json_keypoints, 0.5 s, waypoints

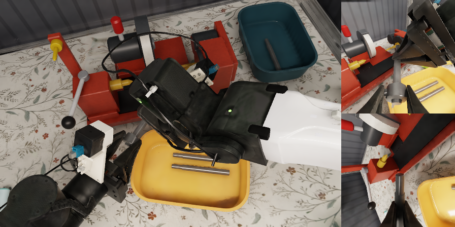R 319 -3 178, 63 33 -71, -50 -53 -69, 12. L 268 57 176, 70 -68 -22, -70 -72 0, 34. Camera 61 -12 625, 48 -4 -88, -22 -97 -8
{"right": {"points": [243.3, -42.6, 262.9, 326.8, 5.2, 189.3, 310.7, -11.7, 167.2]}, "left": {"points": [183.8, 139.0, 202.5, 248.8, 38.1, 175.6, 286.4, 76.6, 175.6]}}

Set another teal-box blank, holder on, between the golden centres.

{"right": {"points": [243.6, -42.6, 262.3, 324.1, 2.8, 185.1, 314.2, -7.6, 171.3]}, "left": {"points": [183.0, 139.8, 201.9, 244.4, 35.3, 175.1, 289.0, 81.0, 175.0]}}
